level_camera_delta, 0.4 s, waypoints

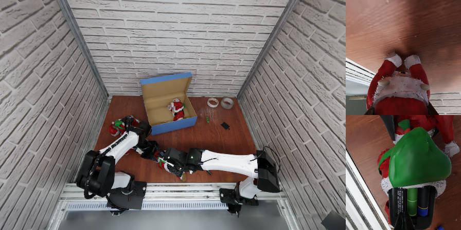R 37 770 242, -28 94 22, 43 -9 90, 3. L -57 795 303, 55 82 -17, 31 -1 95, 47. Camera 886, 3 79 61, 100 -4 0

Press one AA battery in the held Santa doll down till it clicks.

R484502508505500509501 L500500500500500500497
